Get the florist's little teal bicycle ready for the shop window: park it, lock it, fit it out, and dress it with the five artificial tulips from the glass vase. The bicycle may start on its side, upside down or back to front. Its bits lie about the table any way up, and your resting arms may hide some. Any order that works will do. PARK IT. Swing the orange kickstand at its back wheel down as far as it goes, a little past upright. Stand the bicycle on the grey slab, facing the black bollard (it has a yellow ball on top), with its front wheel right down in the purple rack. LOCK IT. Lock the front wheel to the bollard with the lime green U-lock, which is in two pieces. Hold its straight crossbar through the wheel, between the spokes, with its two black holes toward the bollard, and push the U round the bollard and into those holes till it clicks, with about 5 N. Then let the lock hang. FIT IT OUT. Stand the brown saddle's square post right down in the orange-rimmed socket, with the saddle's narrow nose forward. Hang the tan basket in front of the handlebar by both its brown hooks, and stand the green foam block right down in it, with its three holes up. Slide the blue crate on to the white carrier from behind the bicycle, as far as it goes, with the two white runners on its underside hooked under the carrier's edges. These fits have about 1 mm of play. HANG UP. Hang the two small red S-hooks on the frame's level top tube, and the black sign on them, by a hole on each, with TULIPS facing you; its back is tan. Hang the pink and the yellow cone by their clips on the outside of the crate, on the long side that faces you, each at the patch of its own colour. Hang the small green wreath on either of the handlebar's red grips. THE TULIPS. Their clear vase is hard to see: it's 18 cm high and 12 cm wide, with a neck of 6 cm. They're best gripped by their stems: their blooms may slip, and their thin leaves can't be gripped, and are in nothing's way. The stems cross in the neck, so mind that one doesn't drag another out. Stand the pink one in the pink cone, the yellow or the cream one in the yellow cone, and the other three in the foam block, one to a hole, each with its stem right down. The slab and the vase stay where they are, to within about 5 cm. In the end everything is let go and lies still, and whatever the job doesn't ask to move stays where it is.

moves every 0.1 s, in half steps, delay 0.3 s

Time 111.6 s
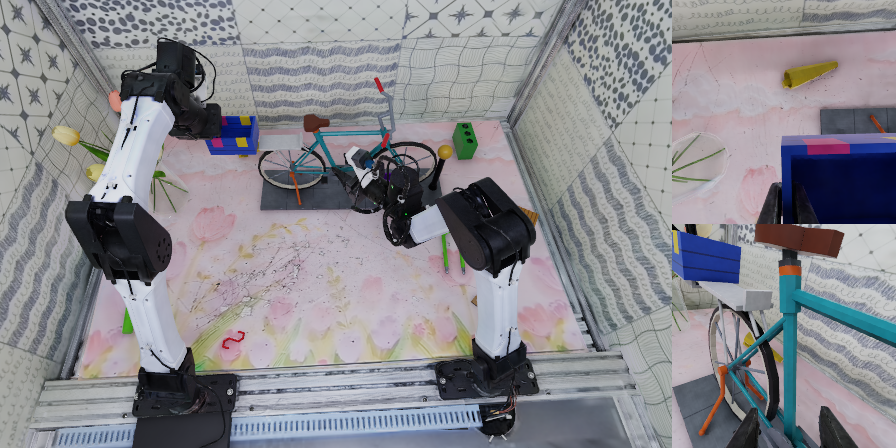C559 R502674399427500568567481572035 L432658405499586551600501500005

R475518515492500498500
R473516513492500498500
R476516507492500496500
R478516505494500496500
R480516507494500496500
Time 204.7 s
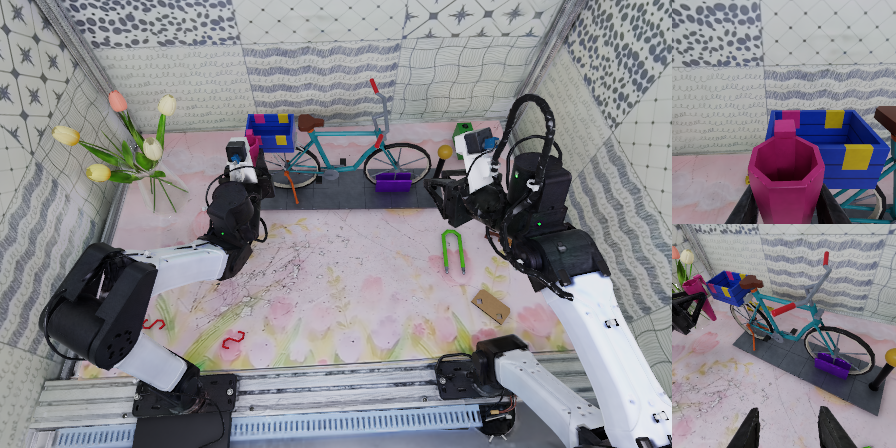C559 R545635355446539575584517551034 L458655388496498600600501504033

L508500506
L508500506
L508500506
L508502506
L506502506
L504498504
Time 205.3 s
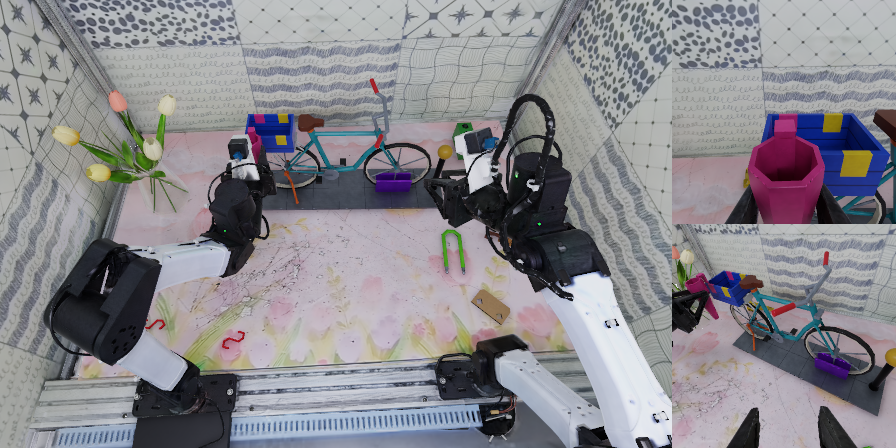C559 R545635355446539575584517551034 L458655390496497600600501504033

L502494502
L500494500
hold
hold
hold
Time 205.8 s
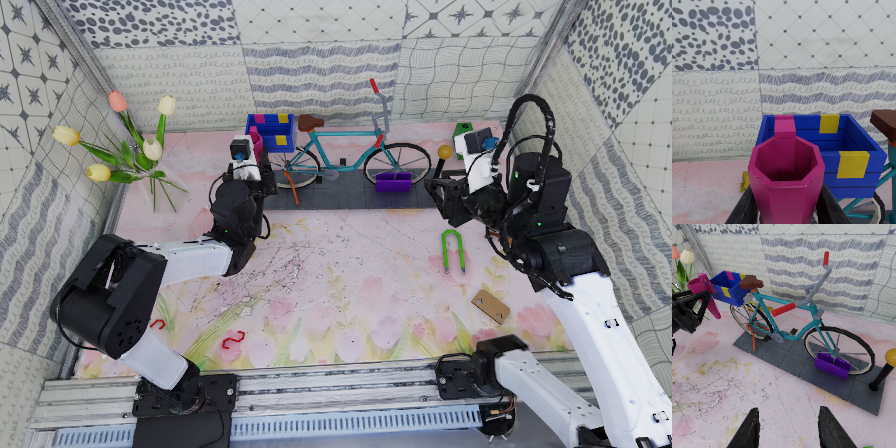C559 R545635355446539575584517551034 L459655390498495600600501502033

hold
L500504502
L500504502
L500504504
L500506506498498502490
L500506506
L500506506
L498506504
L498504504
L498506506
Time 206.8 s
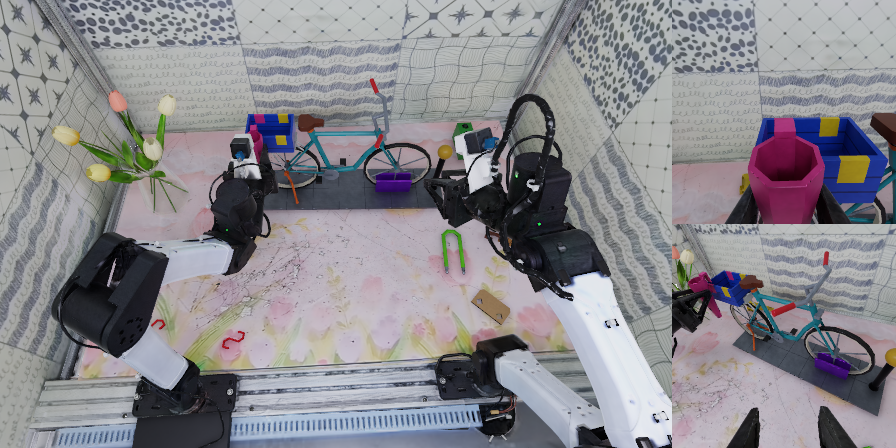C559 R545635355446539575584517551034 L459655391498495600600501502033

L498506506500498502490
L498506506
L498504504
L498502504
L500502504
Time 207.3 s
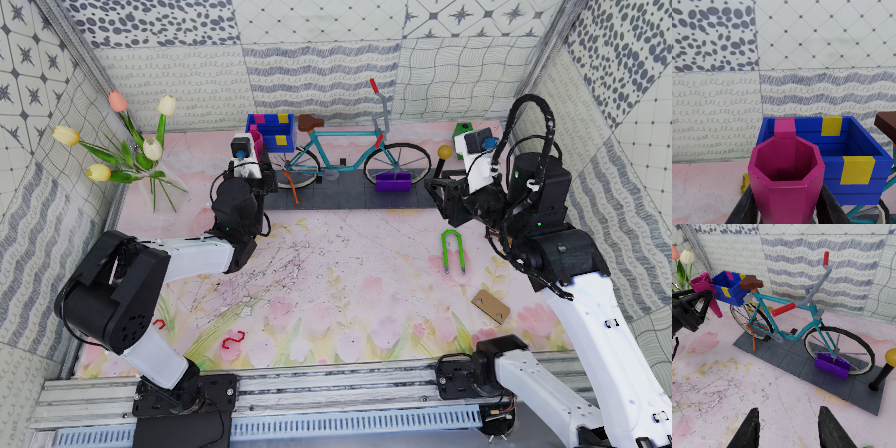C559 R545635355446539575584517551034 L459656392497495600600502503033

L500504502
L500506500
L500508500
L498510500
L498514500
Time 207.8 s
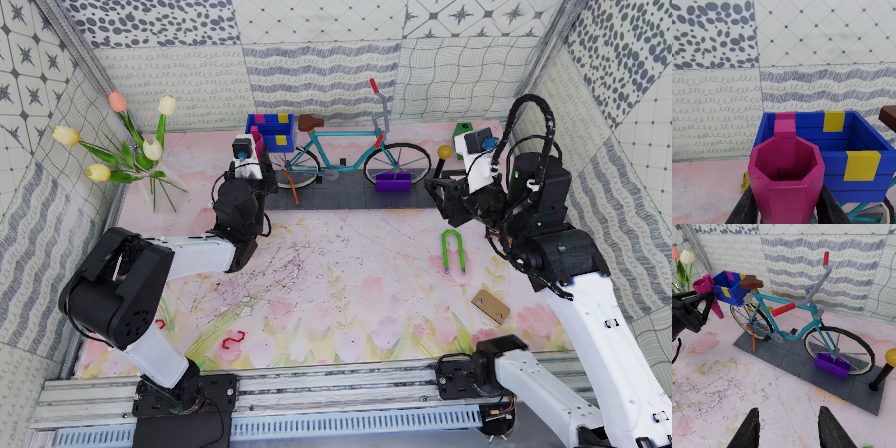C559 R545635355446539575584517551034 L459657393497496600600502503033

L498516498
L498516498
L498516496
L498516496
L498516496
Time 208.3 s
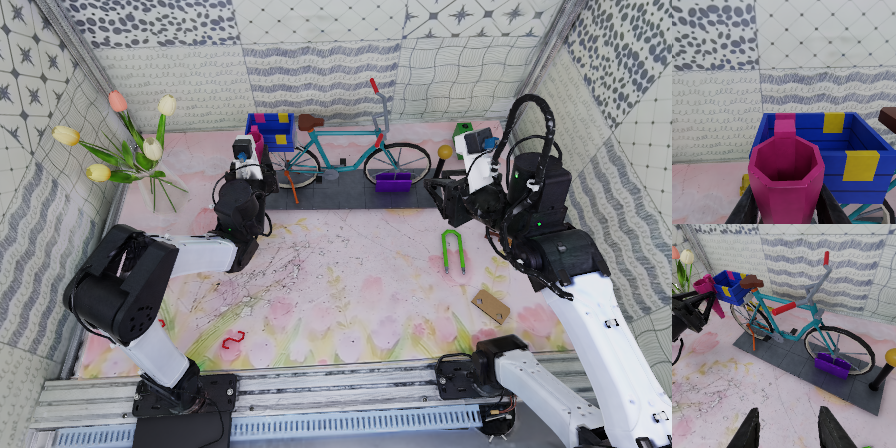C559 R545635355446539575584517551034 L459657393497494600600501503033

L498516496
L498516496
L498516496
L498514496
L498512498
L500506500
hold
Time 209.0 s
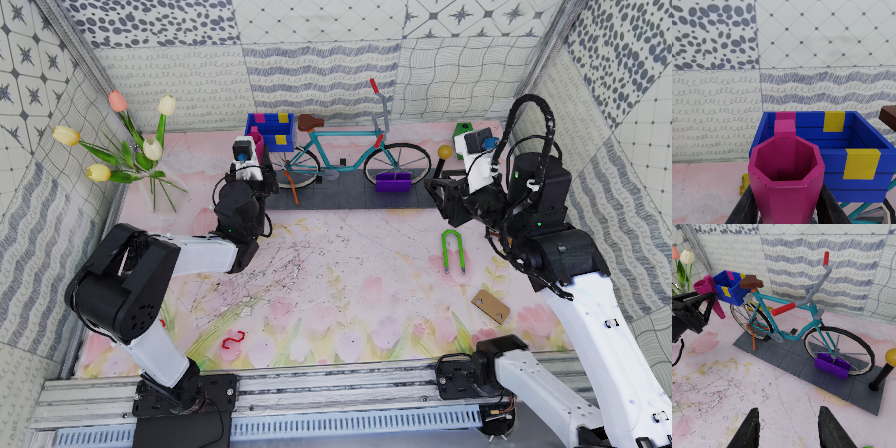C559 R545635355446539575584517551034 L459658393497494600600502503033

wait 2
L500504500
L500508500
L500512500
L500514500
L498510500
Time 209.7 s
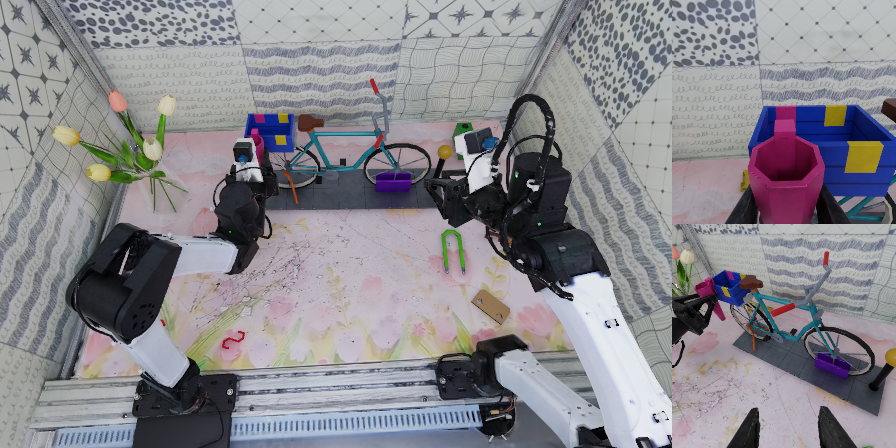C559 R545635355446539575584517551034 L459660393497495600600502503033

L498506500
L498506500
L498504500
L498504500
L498504500
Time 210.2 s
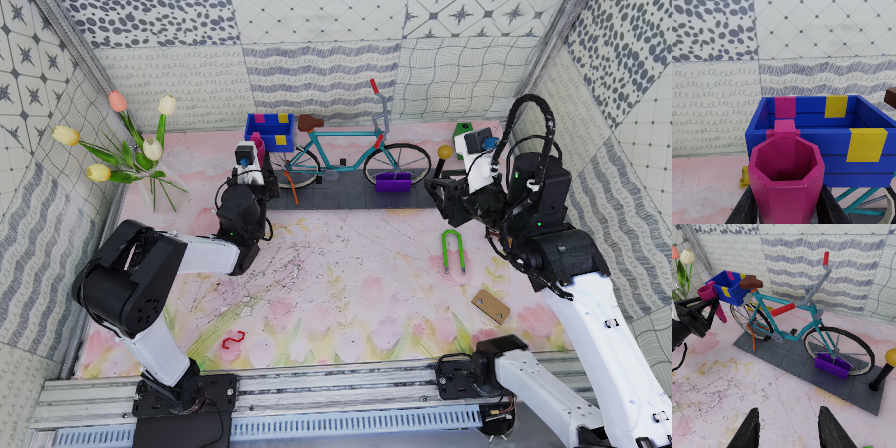C559 R545635355446539575584517551034 L459662393497495600600502503033

L498504500
L500504500
L500504500
L498504500
L498504500
L500504500
L500504500
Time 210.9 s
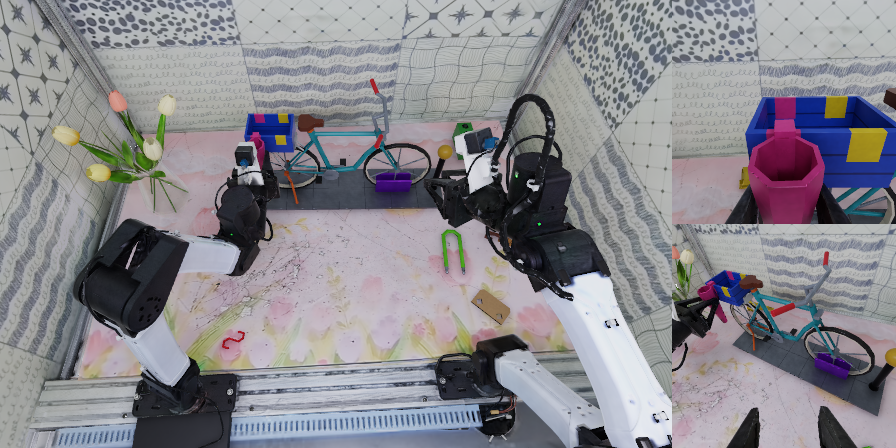C559 R545635355446539575584517551034 L459662393497494600600502503033

L500504500
hold
L500504500498500502515
L500504500498500502515
L500504500498500502514
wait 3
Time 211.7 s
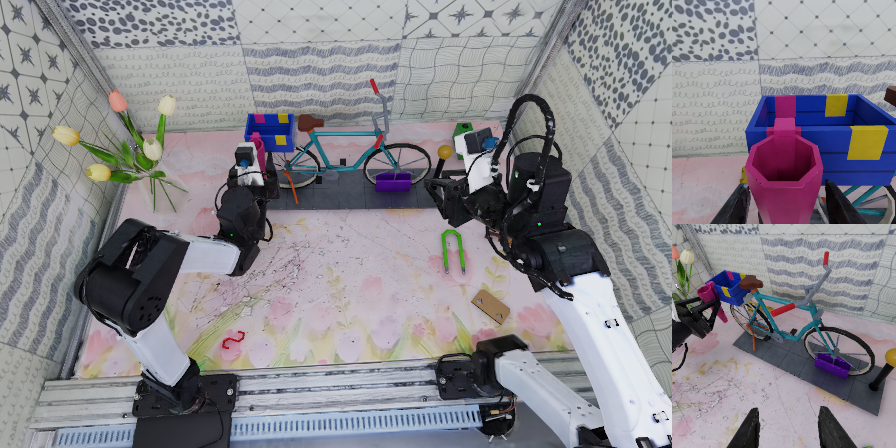C559 R545635355446539575584517551034 L459663393497495600600502503046

L501496490
L501496480
L499494472
L502484466
L502470464508498496500
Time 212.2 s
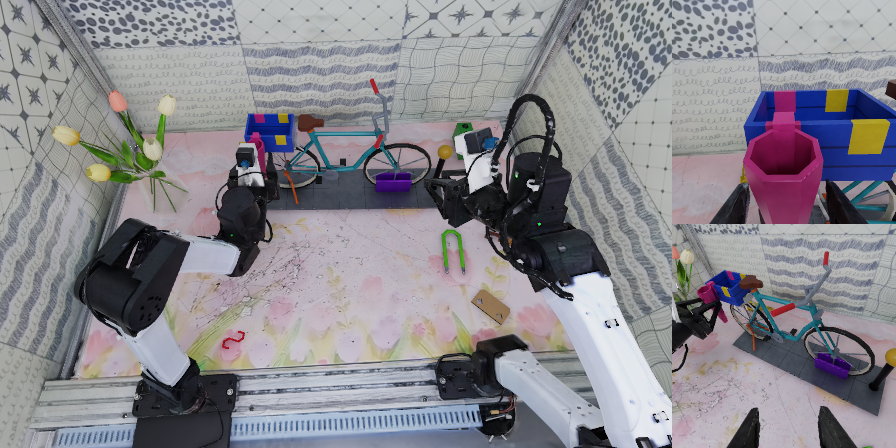C559 R545635355446539575584517551034 L459664392497497600600504503047

L506460464510500495500
L504456470512498495500
L501458474512498493500
L501462476512498493500
L503464474512500493500
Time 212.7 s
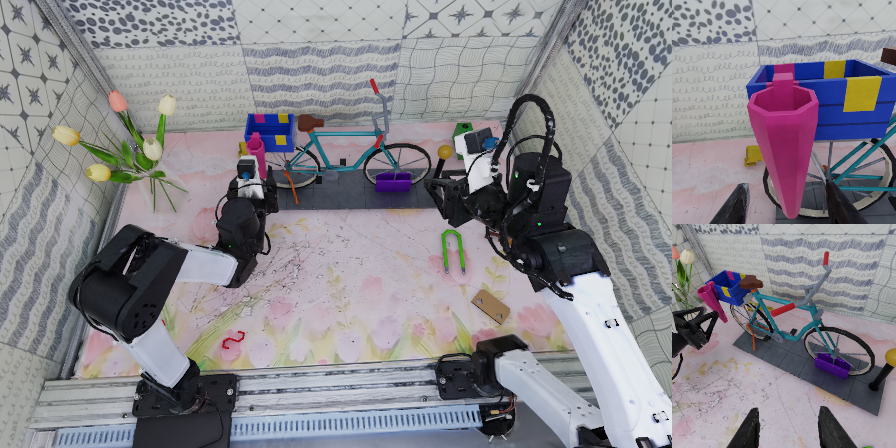C559 R545635355446539575584517551034 L458668387497501600600506503047

L503462474512500493500
L503460480512500493500
L503458486512498493500
L503460490512498495500
L502462492510500495500
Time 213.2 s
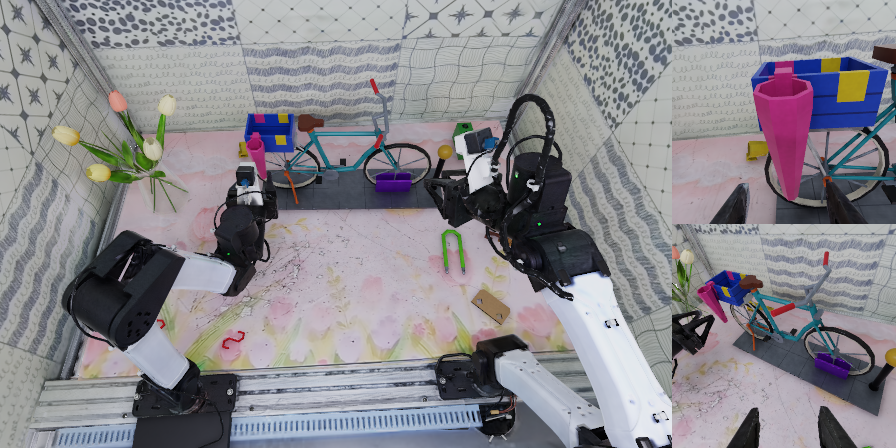C559 R545635355446539575584517551034 L458668383497501600600506503047

L502464492510500495500
L502464494510500493500
L502470494508500494500
L502482496506500496500
L500492498
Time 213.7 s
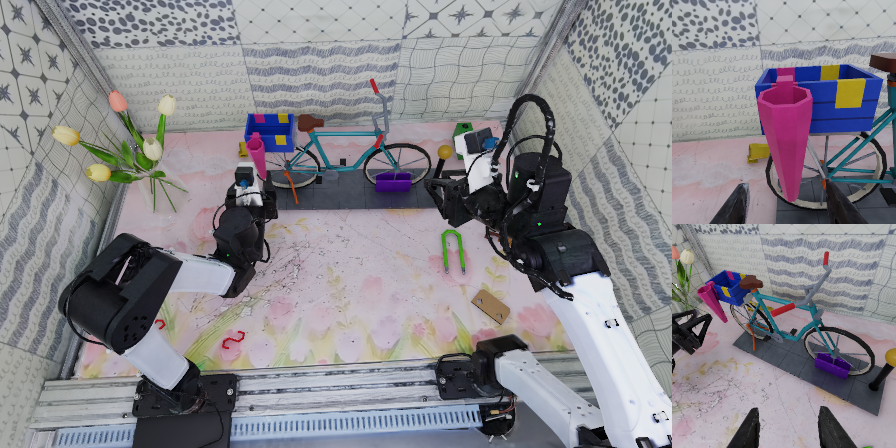C559 R545635355446539575584517551034 L458666382497498600600505503047

hold
hold
hold
L500504500
hold
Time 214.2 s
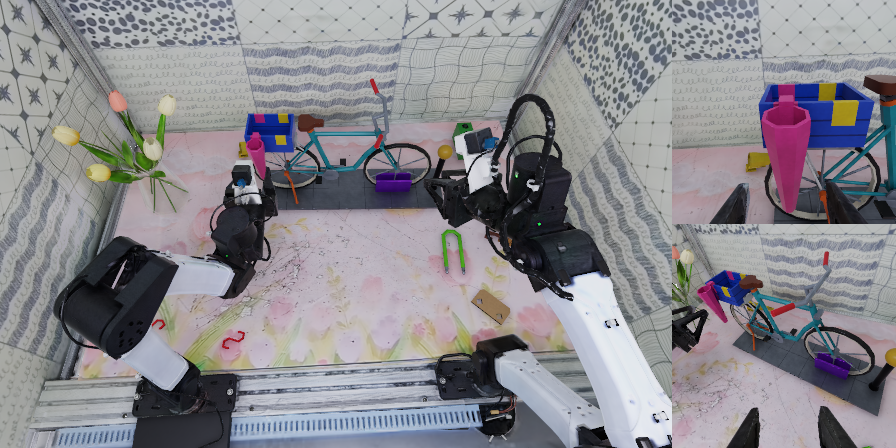C559 R545635355446539575584517551034 L458663382496495600600503504047

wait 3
R512526507486506495514 L480522491484502497500
R523554513472512491514 L459540480468504496500
R523554513473512489507 L459540480468504494500
R529560512469514486514 L453546474464506494500
R533560512467514486514 L460566466456508496500
R534546510473514487507 L462574464454510498500
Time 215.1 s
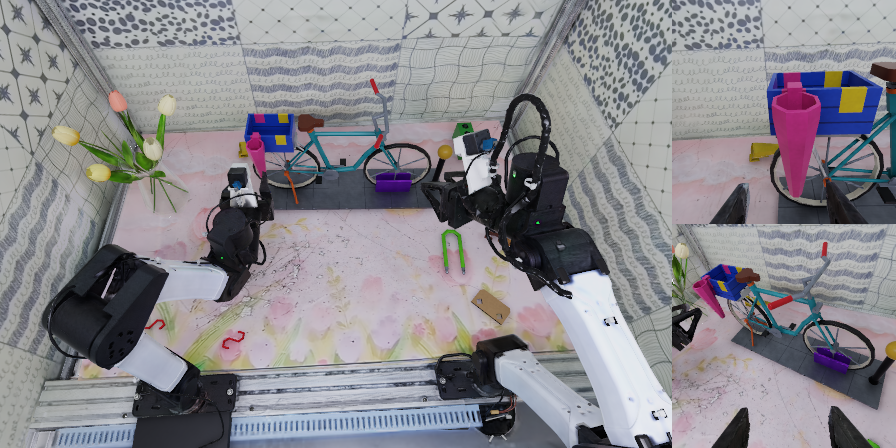C559 R546638355448544574585518549047 L455664379496501600600502504047

R535548512473514487512 L460568456454508496500
R534552510471514486512 L458572450450510495500
R534550510471514486507 L461574446452508496500
R534554510469514484500 L459574440450508495500
R536554510469514484500 L459578434448508495500
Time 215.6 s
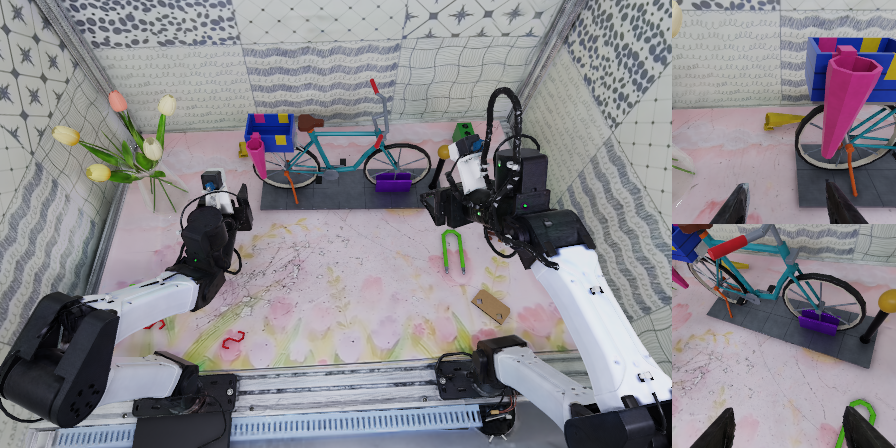C559 R551651358458562566590521538069 L445669373497519598600500503047

R536552510471514486500 L459574434448508497500
R538556510469514486500 L458572430448508495500
R538556510469514484500 L460572428446508495500
R534550510471514484500 L464564430450508495500
R536554510469514484500 L464554430450510497500
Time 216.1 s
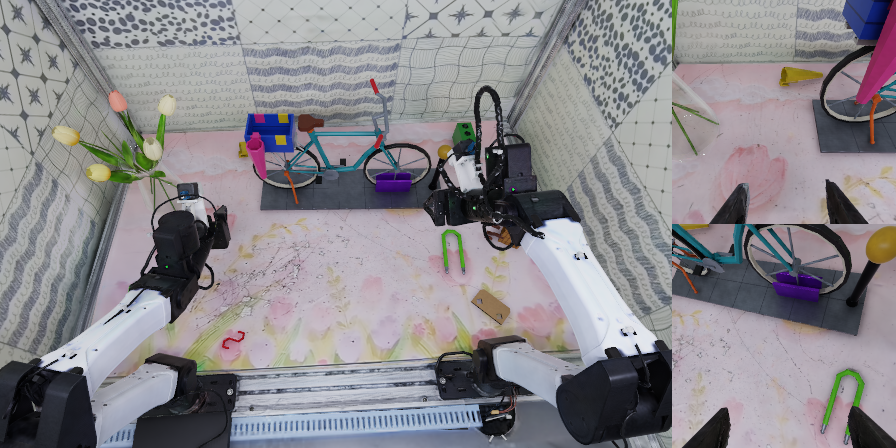C559 R556663361468577555594520526073 L434676363498541591600498503047

R538558508467516484500 L461544432450510495500
R536552508469516486500 L465530442456510496500
R538558506465516486500 L465530438456510496500
R540560506463518486500 L463532434454510494500
R536552504467516486500 L469528442458508494500
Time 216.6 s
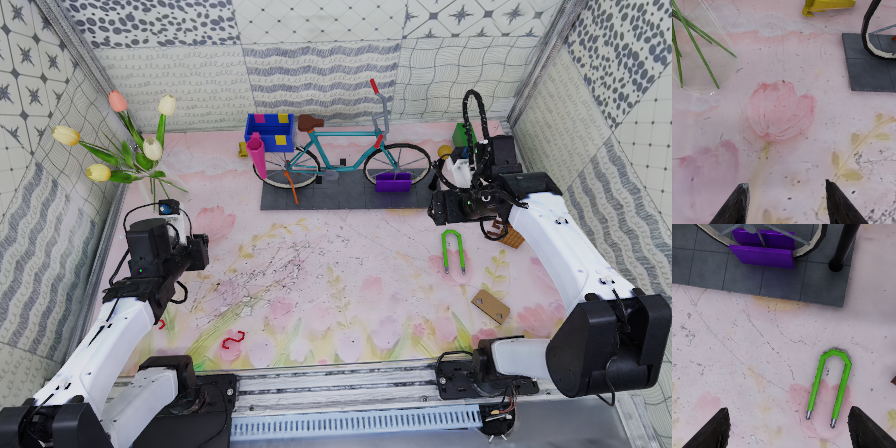C559 R561674363479589541598515516073 L422686351497565576600498506047

R538560500463518486500 L467530442454508494500
R540564498459518484500 L463530442450510493500
R536550500467516486500 L468522452460508494500
R538558498463518484500 L466520454458506494500
R540562494459518484500 L464520452454506492500
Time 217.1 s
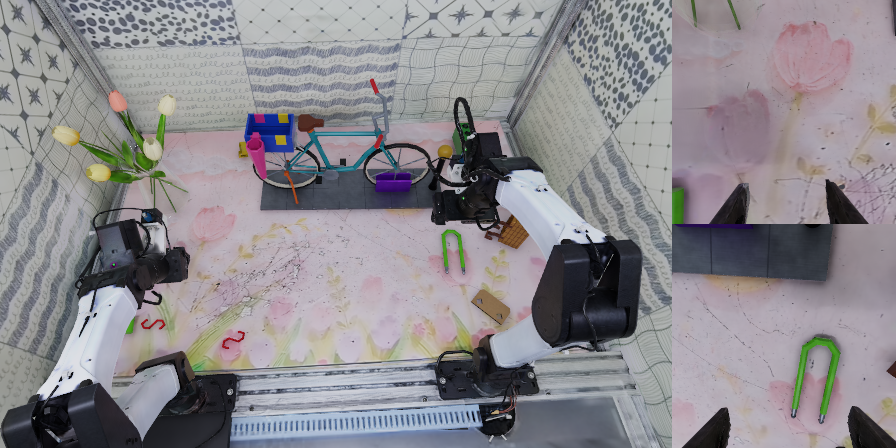C559 R566686366489597523599510506073 L412691341497582557600498507047

R534548496465516486500 L470514464462504492500
R527532487474512491500 L464514464458502492500
R517508479484508493500 L460514460452502494500
R511498483490504495500 L444514465444498493500
R511498485490504495500 L440514467440496495500
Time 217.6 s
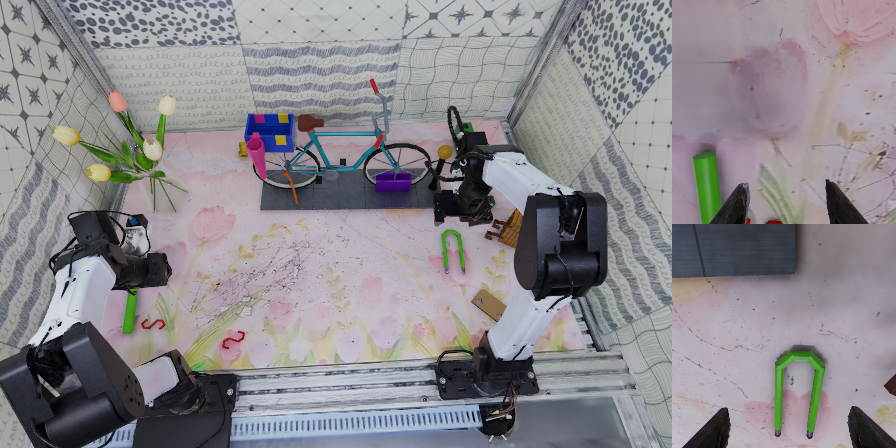C559 R571698370498600505600503496073 L403695335499593536600498508047

R509496484490504497500 L445510473440496495500
R509498488492504498500 L455506476444494495500
R507500490494502498500 L465502476452494494500
R502504492 L475500475458494494500
R500504496 L483498473462494492500
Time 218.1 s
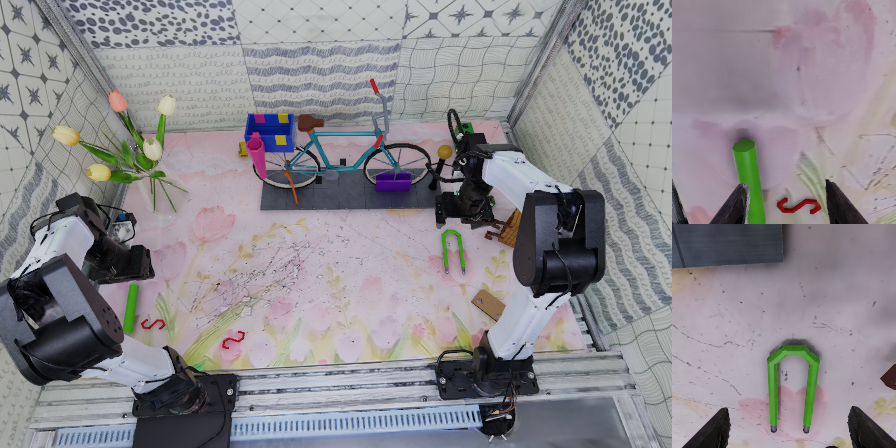C559 R573698368500600502600501494073 L391698335500600508599499510047

R500504500 L487498477466494492500
R498504502 L491498478468492492500
L493496478470492492500
L495496478472492493500
L495496480472492493500
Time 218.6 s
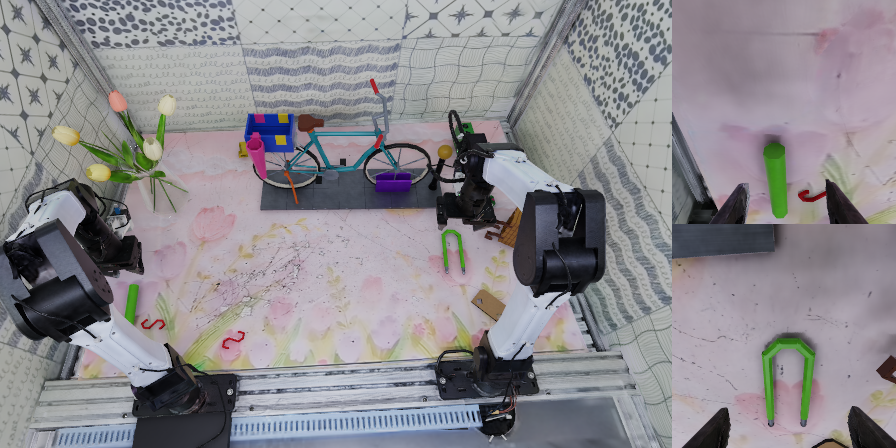C559 R573698367501600499600499493073 L384699338500600491599501511047

L499498478474494493500
L503498474478494493500
L507496472482496493500
L509494472484496493500
L509496476484496493500
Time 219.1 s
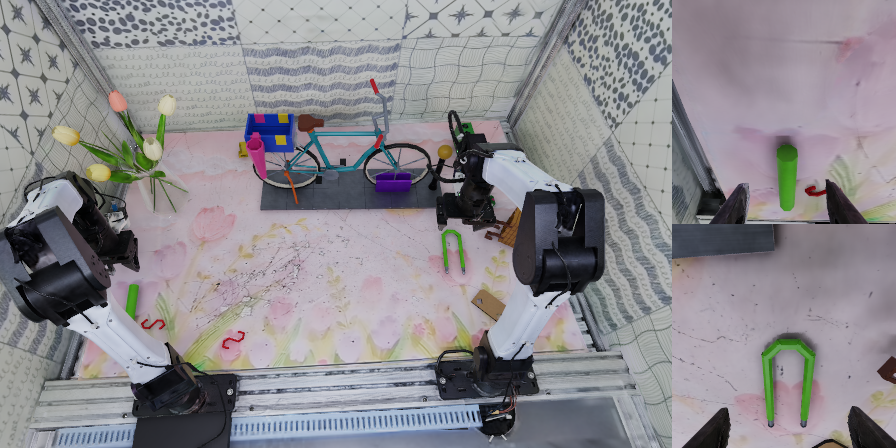C559 R573698367501600499600499493073 L382699339500599483599502513047

L507496476486496493500
L507498478488496493500
L507498482490496495500
L505498486492498498500
L502498494
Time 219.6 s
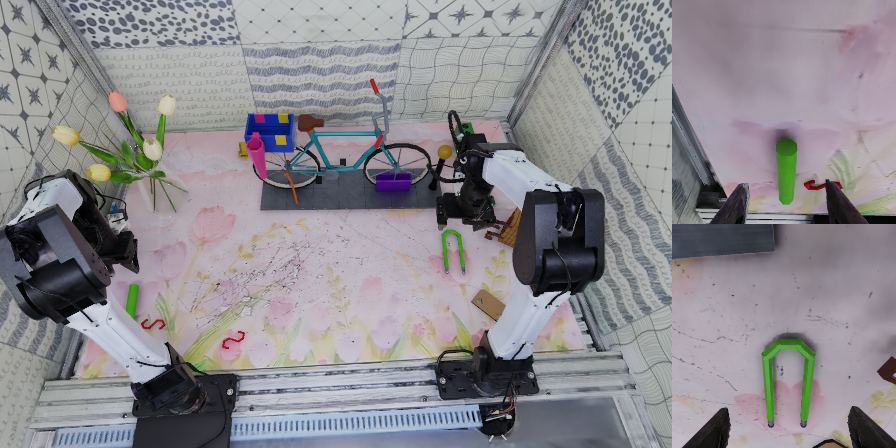C559 R573698367501600499600499493073 L382699338502598479599501514047

hold
hold
hold
hold
R500518498 L498518496
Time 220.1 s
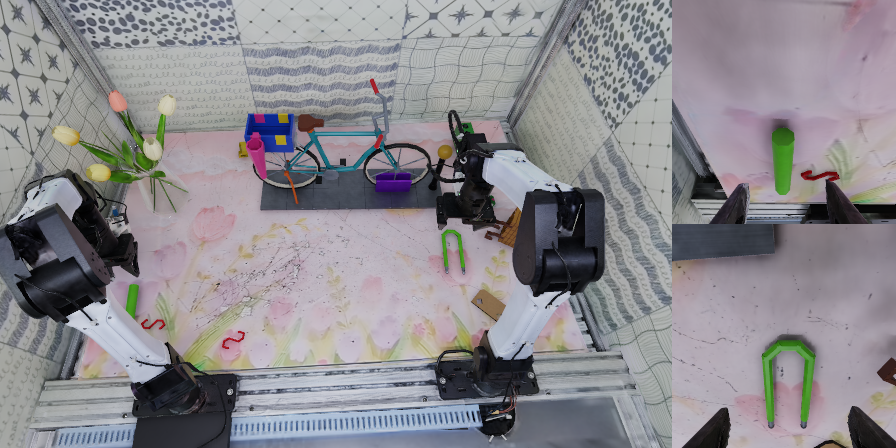C559 R573698367501600499600499493073 L383698336504597475599500515047

R500536498 L499536490502502500500
R500548494 L499548488
R501554490 L501552484
R501540490 L498536494
R500534492 L498532498502506502500
R500530494 L498530498502506500500
R501528490 L500530494
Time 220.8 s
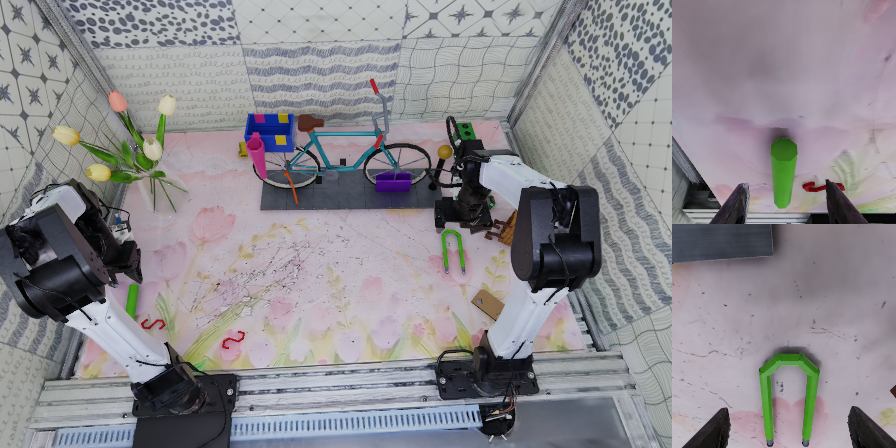C559 R573704368501600499600499493073 L383704333504597475599500516047

R501530488 L502530492
R501528486 L500526492
R499530486 L500526492
R499528484 L502524492
R501526484 L502524492
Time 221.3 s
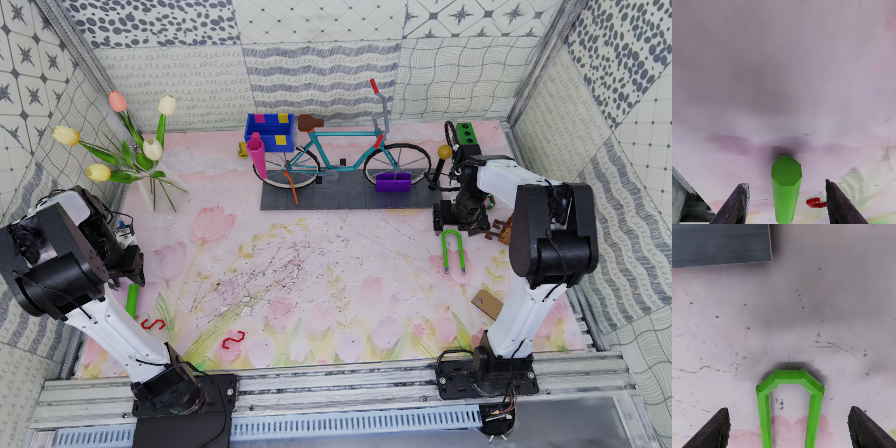C559 R573707368501600501600499493073 L383708333503597475599500515047

R501524486 L502522492
R501520486 L502518492
R499516484 L502514494
R499514482 L502512494
R501512482 L502510494
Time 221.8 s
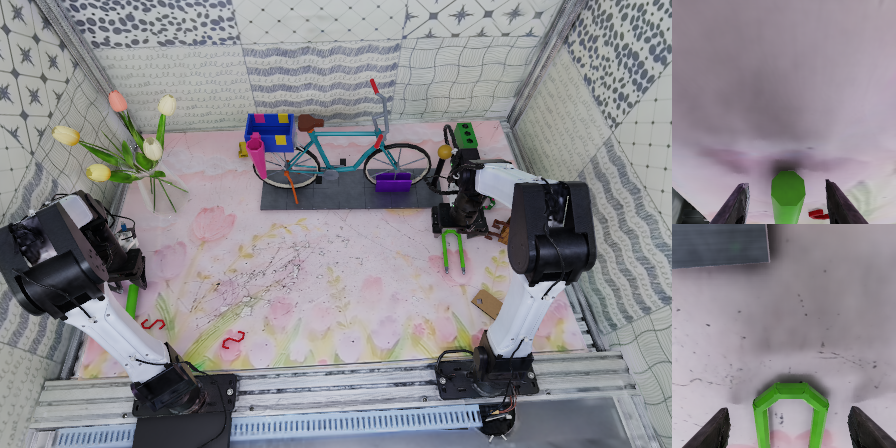C559 R573710369501600501600500493073 L383710333503597475599500515047

R501512482 L502510494
R501512482 L502508494
R499510484 L502506496
R501506490
R500502496
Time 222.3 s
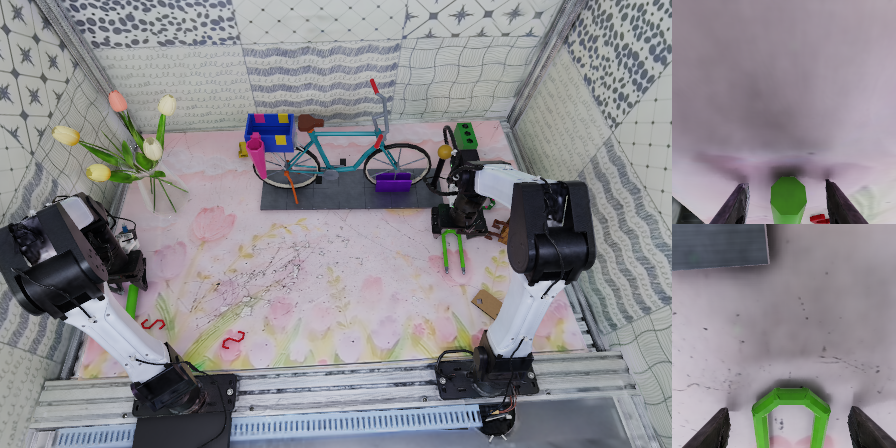C559 R573711368501600501600499493073 L383711332503597475599500514047

hold
hold
R500500500502500500460 L500500500500500502460
R500500500502500500460 L500500500500500502460
R500500500500500500460 L500500502502500500471
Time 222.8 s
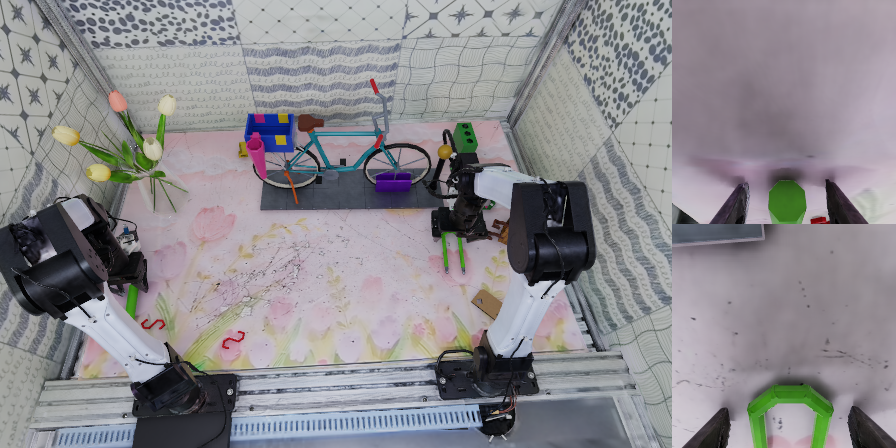C559 R573712367501600499600499493073 L383712332504597475599500513047

R502500498500500500460 L500500502502500500480
R502500498500500500460 L500500502502500500480
R500500498500500500460 L500500502502498500480
hold
hold
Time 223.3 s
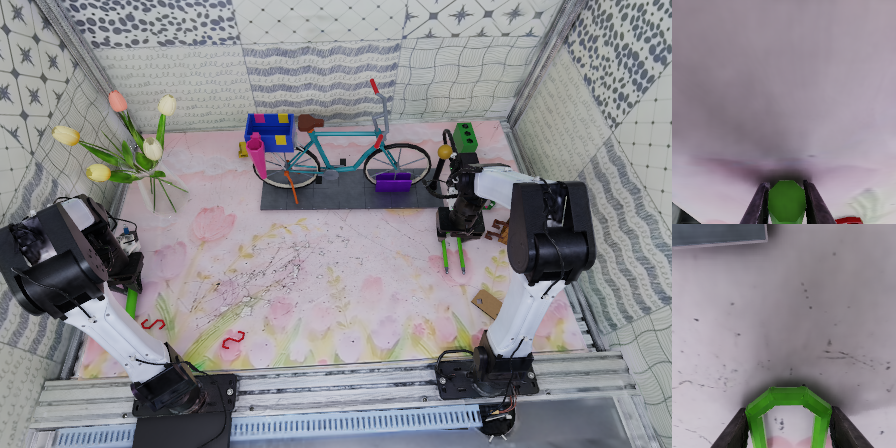C559 R573712367500600500600500493048 L383712331503597475599500513020

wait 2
R500482498 L500482502
R500464498 L500464502
R500448500 L500448502
R500430504 L500430502
R499434512506500500490 L500434506
R499446518508500500490 L500448504
R499464514506500500490 L502464500
R499472512 L504472500
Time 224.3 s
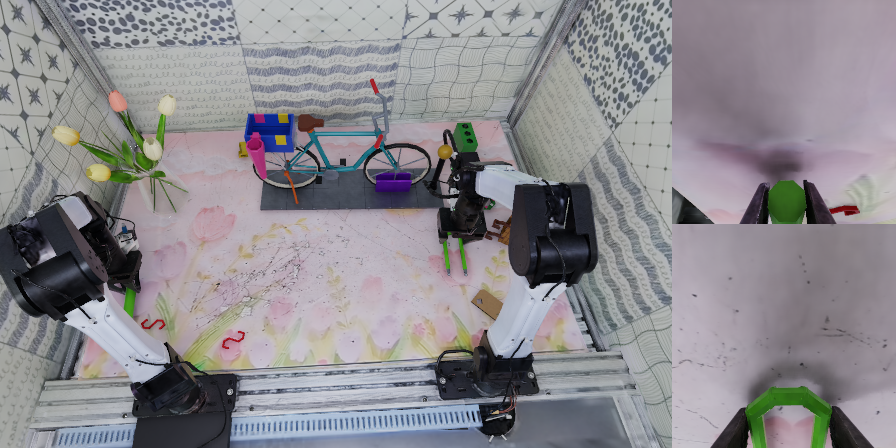C559 R573709365500600497600500493048 L383709331504597475599500513020

R499472516506500500490 L502474502
R499472518508500500490 L500474504
R499474516508500500490 L500476504
R499482512 L498482504
R500490506 L500490502
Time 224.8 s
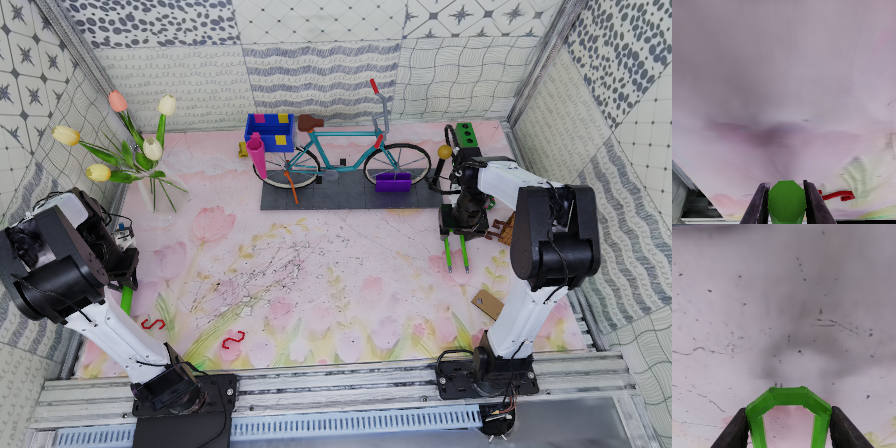C559 R573706365500600497600500493048 L383706331504597474599500513020

hold
hold
hold
hold
R507484512502516498490 L520492503510512497490
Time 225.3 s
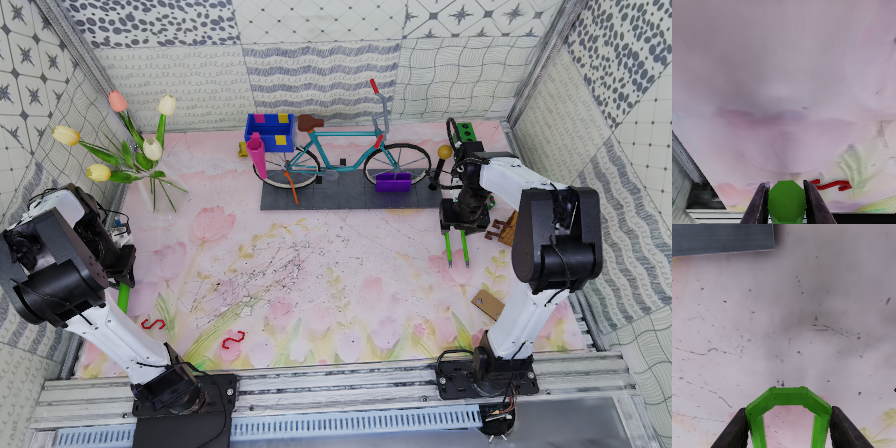C559 R573703367500600500600500493048 L383703331503597475599500513020

R515466525504532496490 L542482502522524491490
R522452535506544494490 L560474503533532488490
R528452535506552494490 L568474505537538486490
R533460526502556496490 L567480515539542484490
R533468520500558496490 L565486519539544482490
R533476520498558498490 L565488521541544482490
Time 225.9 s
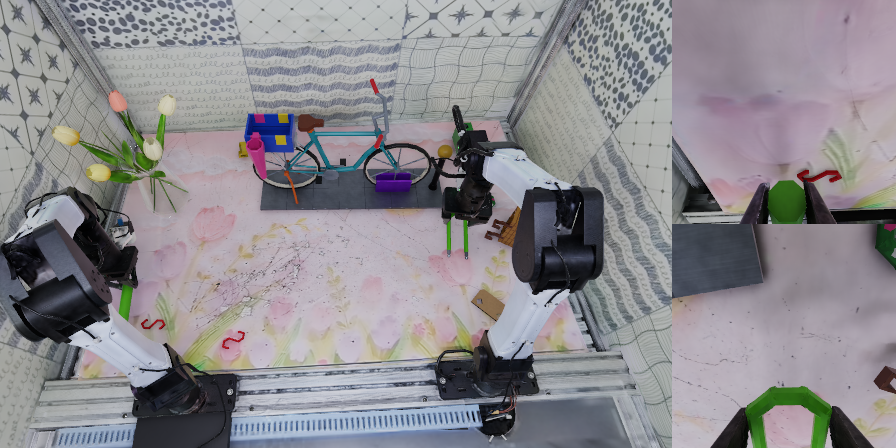C559 R574697372501600505598500481048 L387699330504599485600497506020

R531482520498558498490 L565488523541544482490
R531492520498558498490 L565488527543544482490
R533496518498558498490 L564488531545544482490
R535500518500560500490 L564488533545544482490
R537502520502560500490 L564488535547544484490
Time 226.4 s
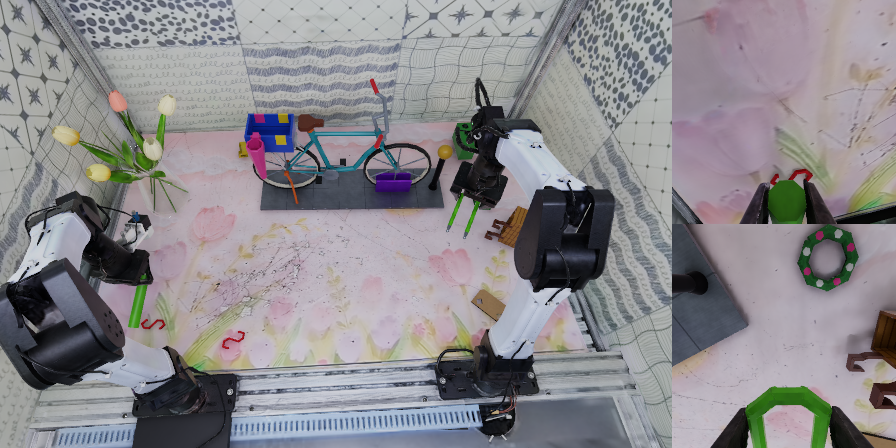C559 R580686379505599510587501450048 L398693331511599506598491483020

R537506520504560500490 L562486537547544484490
R537510522504558500490 L562486539549544484490
R537516526504558502490 L562486541549544484490
R539522528506558504490 L562484541551544485490
R541528530508558506490 L562484543551544485490
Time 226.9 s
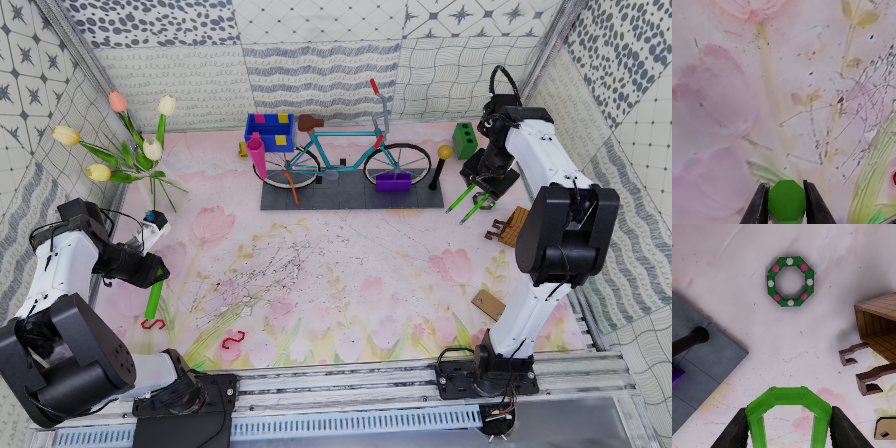C559 R585682382508599513565505424048 L408690333522594526591490459020

R540534532508556508490 L562482543553544485490
R538540542511556511490 L562482545553544485490
R536546550513554515490 L564480545555544485490
R531556564513550523490 L562478545557542485490
R526564577513548529490 L564476545557542485490
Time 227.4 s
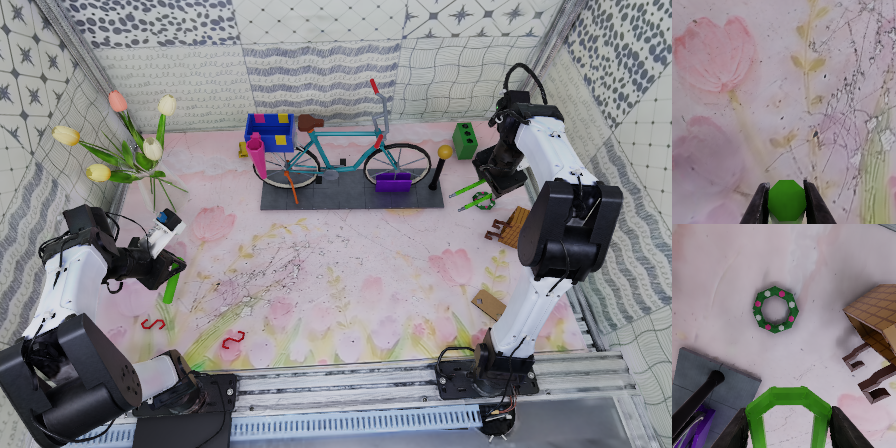C559 R592682386509599514535510407048 L418688338537583542579496438020

R515566593510538533490 L558476543553540487490
R505566596506528534490 L554476541551538489490
R495560594504518534490 L548480537547534488490
R493546560501512526490 L552484535547536488490
R491536524497506518490 L556484535551538487490
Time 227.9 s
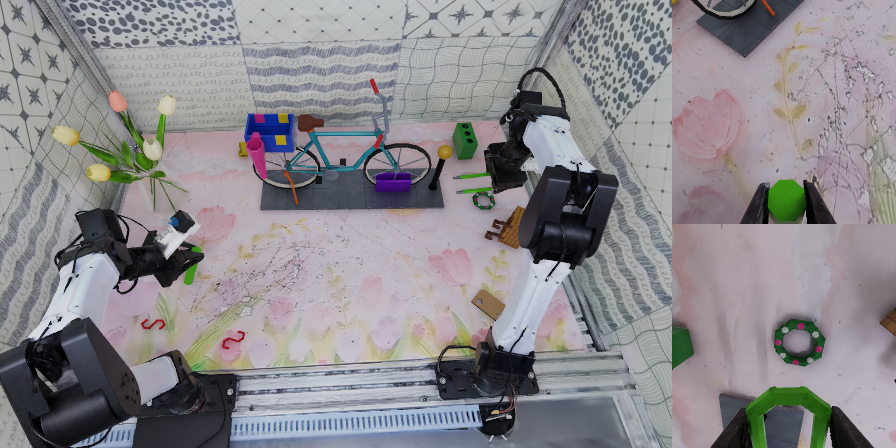C559 R598690397501598519506519402048 L427686343552568551564508424020

R492528500493504512490 L562484537553540487490
R496524498496504508490 L564482537555542487490
R500524500496502504490 L564478539557542487490
R502524500 L564478539559542487490
R502524500 L564478535559542487490
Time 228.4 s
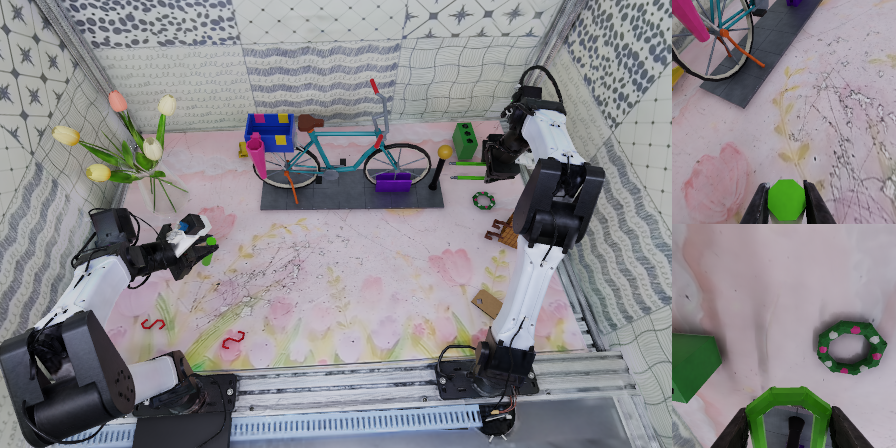C559 R597694407491597522498522402048 L435684348566553554550523417020

R502522500 L564476533559542487490
R502514502 L564474531561542487490
R500504504 L565474529561542487490
L567476525561544487490
L567476523559542487490
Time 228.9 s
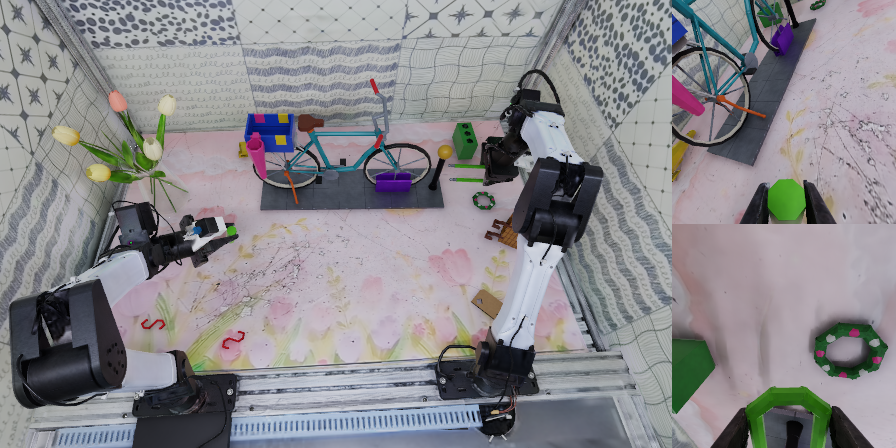C559 R597697406490597520497519402048 L445683356580534550534542416020

L567474521559542489490
L567468523561542489490
L563464523561540489490
L555468519557536491490
L548474510548532492490
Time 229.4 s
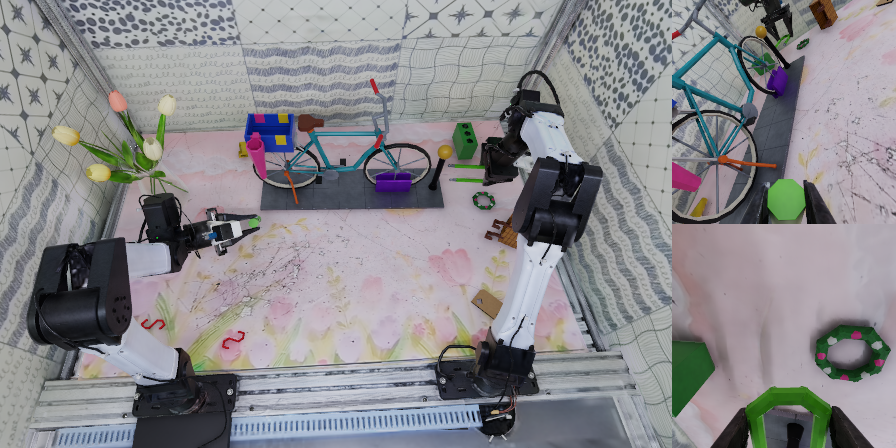C559 R597697406490597520497520402048 L457683361591517537519562424020

L532478502536524494490
L526482499530520496490
L524490497526518495490
L526496497524518497490
L526500497520516497490
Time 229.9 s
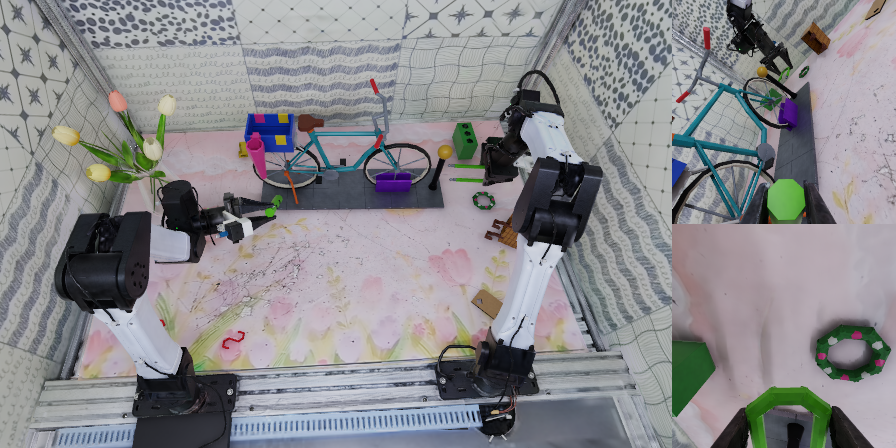C559 R597697407490597520497520402048 L466680367597505524511578438020

L526498497520516497490
L524500497520516497490
L522502497518514497490
L516502493514512499490
L512504493512508499490
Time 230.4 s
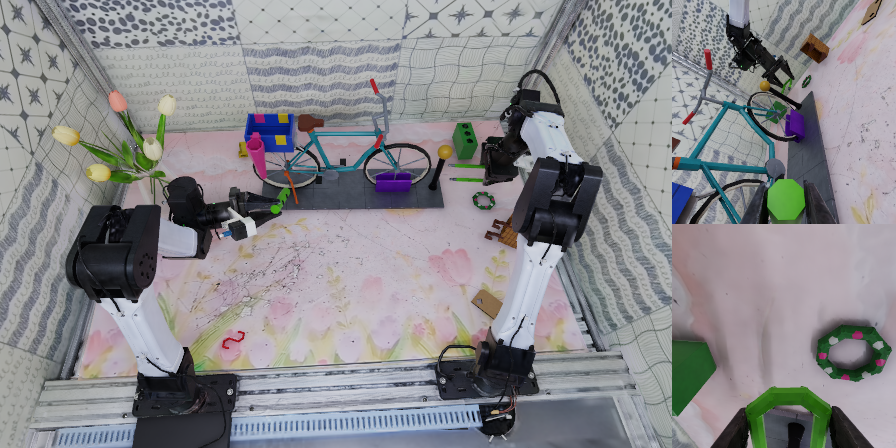C559 R597697407490597520497520402048 L469679368599502517508583445020

L508504492508506498490
L508506492508506498490
L508508492506506500490
L508510492506506500490
L506508492504504500490
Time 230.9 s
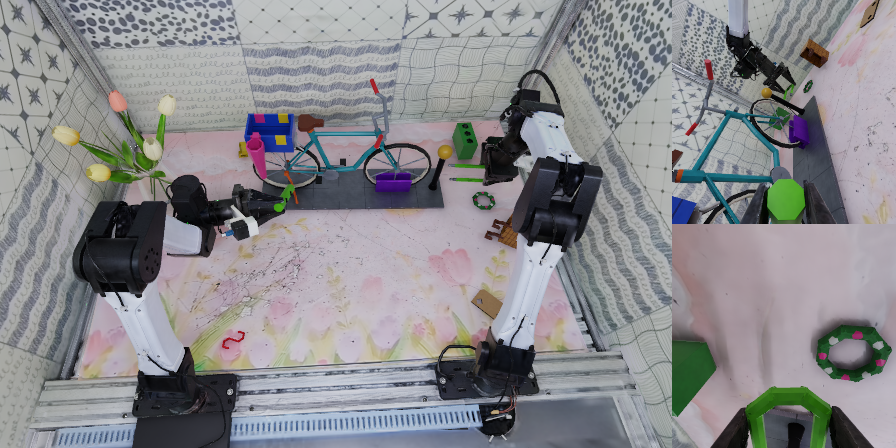C559 R597697407490597520497520402048 L471678369599500514507586449020

L502506496
hold
hold
hold
hold
